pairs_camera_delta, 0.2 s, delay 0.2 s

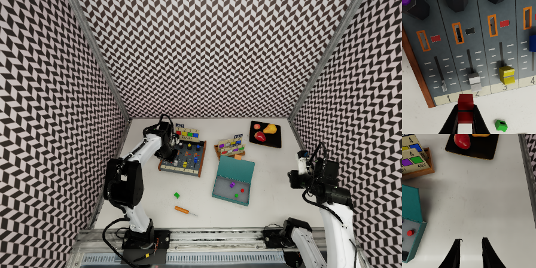R 402 178 751, 0 -2 100, 100 -1 0, 24. L -159 133 900, 11 51 85, 92 27 -28, 15. Camera 879, 0 -64 -77

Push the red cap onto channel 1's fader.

R: position x=+0 y=+0 z=+0 rotation rx=+0.0 ry=+0.1 rz=+0.0 grip=+1 | L: position x=-29 y=+4 z=+31 rotation rx=+0.3 ry=-9.5 rz=-8.2 grip=-15
